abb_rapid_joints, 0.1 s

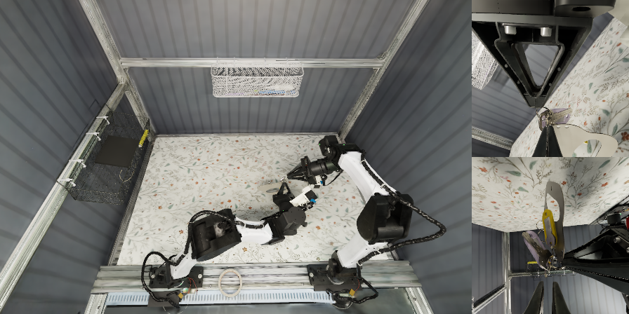R joints 2 99 85 -70 -56 103, 323 -150 210, 2 83 -56, -99 8 9, 9. L joints -73 120 72 44 -68 50, 296 -126 184, 99 -9 -4, -8 -57 -82, 2. Camera -104 78 900, 61 -1 -79, -2 -100 0
T_ROB_R: MoveAbsJ [2.3,98.6,85.0,-70.4,-55.8,102.9], vmax, fine, tool0;
T_ROB_R: g_MoveTo 9.3;
T_ROB_L: MoveAbsJ [-73.0,120.3,71.6,43.7,-67.5,50.4], vmax, fine, tool0;
T_ROB_L: g_MoveTo 1.6;

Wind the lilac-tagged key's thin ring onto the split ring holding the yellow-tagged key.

T_ROB_R: MoveAbsJ [2.3,99.5,85.6,-71.0,-55.6,102.5], vmax, fine, tool0;
T_ROB_R: g_MoveTo 8.7;
T_ROB_L: g_MoveTo 0.0;
